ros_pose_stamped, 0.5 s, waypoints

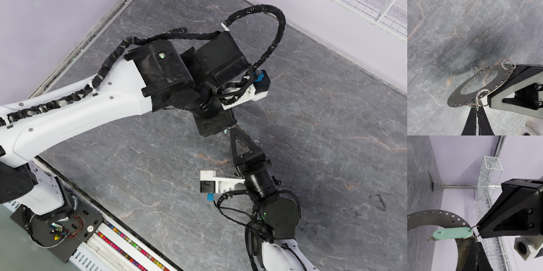R 350 56 158, 48 87 15, -12 -10 99, 2. L 357 90 179, 23 -34 -91, -59 -79 14, 2. Camera 169 7 769, 22 16 -96, 58 -81 0
right_pose: {position: {x: 0.3504, y: 0.0563, z: 0.1580}, orientation: {x: 0.146, y: 0.637, z: 0.728, w: 0.209}}
right_gripper: {position: 0.0017}
left_pose: {position: {x: 0.3571, y: 0.0899, z: 0.1794}, orientation: {x: 0.933, y: -0.294, z: 0.163, w: 0.129}}
left_gripper: {position: 0.0016}

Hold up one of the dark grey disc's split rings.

right_pose: {position: {x: 0.3508, y: 0.0576, z: 0.1636}, orientation: {x: 0.141, y: 0.629, z: 0.734, w: 0.214}}
right_gripper: {position: 0.0000}
left_pose: {position: {x: 0.3563, y: 0.0868, z: 0.1975}, orientation: {x: 0.875, y: -0.348, z: 0.275, w: 0.194}}
left_gripper: {position: 0.0000}
